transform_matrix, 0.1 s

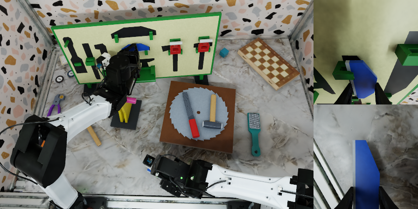R 107 -10 54, 17 32 -93, 90 -45 1, 40. L 514 113 221, 97 -12 -21, 21 2 98, 33. Camera -13 -21 860, 44 7 -90, 3 -100 -6
right matrix: 0.414 0.895 0.165 0.107 0.838 -0.445 0.315 -0.010 0.356 0.008 -0.935 0.054; gripper: 0.040
left matrix: 0.117 0.211 0.970 0.514 0.992 0.022 -0.125 0.113 -0.047 0.977 -0.207 0.221; gripper: 0.033

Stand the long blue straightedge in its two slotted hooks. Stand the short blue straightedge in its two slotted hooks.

right matrix: 0.414 0.895 0.166 0.107 0.837 -0.446 0.317 -0.010 0.357 0.008 -0.934 0.054; gripper: 0.000
left matrix: 0.117 0.202 0.972 0.512 0.992 0.018 -0.123 0.111 -0.043 0.979 -0.198 0.215; gripper: 0.000
